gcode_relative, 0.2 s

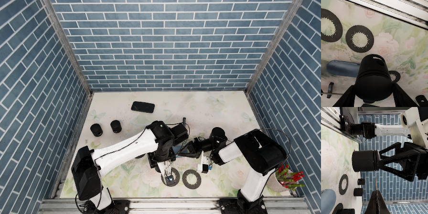R 199 -32 155, -29 96 0, -1 0 100, 2. L 152 60 174, 2 2 -100, -30 95 1, 56. Camera -130 62 889, 64 0 -77, -1 -100 0

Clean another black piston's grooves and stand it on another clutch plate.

T1 G91 G1 X-1.3 Y4.5 Z0.3 A0.0 B0.0 C0.0 S0.0
T2 G91 G1 X0.0 Y0.0 Z0.0 A-0.2 B0.1 C-4.0 S15.8
